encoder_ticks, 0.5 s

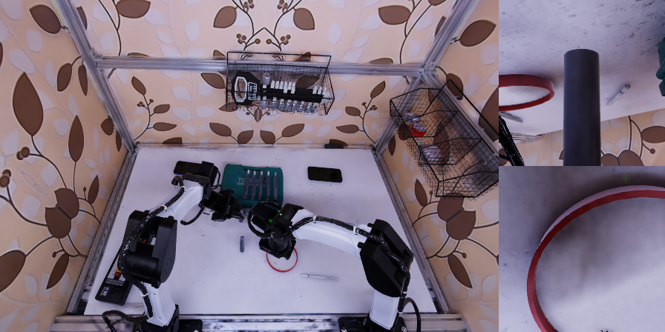R joints 52 110 79 -57 1 79, 222 -20 49, 2 2 -100, -45 -89 -3, 3. L joints -15 104 75 -48 46 -93, 328 92 116, -3 -73 -69, 96 -22 18, 13. Camera -107 92 909, 63 -3 -77, -2 -100 3
2641,3303,2952,1395,2056,2947,3,1878,3237,2901,1502,2567,987,13

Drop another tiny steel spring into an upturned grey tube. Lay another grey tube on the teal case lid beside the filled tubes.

2627,3144,2871,1529,2084,2788,0,1853,3105,2785,1696,2477,1102,0
